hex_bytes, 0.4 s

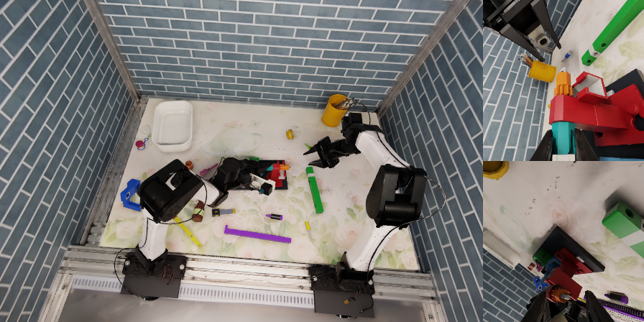R 272 797 486, -62 77 15, 44 51 -74, 38. L 114 815 450, 86 23 46, 1 88 -47, 22. Camera 911, 2 86 51, 100 -2 0

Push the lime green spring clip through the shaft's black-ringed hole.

9337F980F74389F492951800800800800800800E24
